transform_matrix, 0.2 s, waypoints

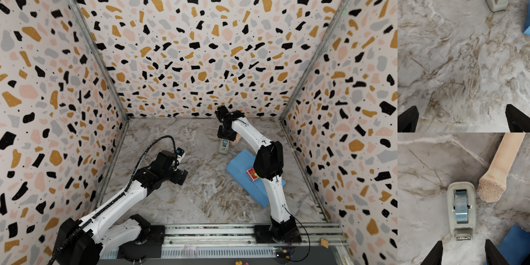R 475 -115 119, 31 -10 -95, -30 -95 0, 46. L 256 150 151, 57 -33 -75, -52 -86 -2, 94. Camera -123 59 882, 64 -1 -77, -1 -100 1
right matrix: 0.903 -0.300 0.306 0.475 -0.284 -0.954 -0.098 -0.115 0.322 0.001 -0.947 0.119; gripper: 0.046
left matrix: 0.639 -0.518 0.569 0.256 -0.399 -0.855 -0.330 0.150 0.657 -0.016 -0.753 0.151; gripper: 0.094

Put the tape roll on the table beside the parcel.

right matrix: 0.897 -0.293 0.332 0.482 -0.276 -0.956 -0.099 -0.113 0.346 -0.003 -0.938 0.111
left matrix: 0.642 -0.539 0.546 0.247 -0.414 -0.842 -0.345 0.149 0.646 -0.005 -0.764 0.151
